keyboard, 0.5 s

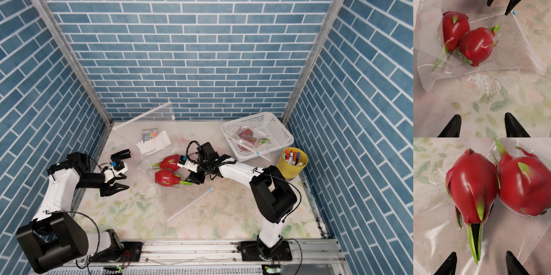R -84 798 428, -68 73 12, 21 3 98, 54. L -345 725 354, 63 72 29, 43 -2 -90, 50. Camera 889, 0 77 64, 100 0 0

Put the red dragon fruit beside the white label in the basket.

R> a7 f23 L> x1
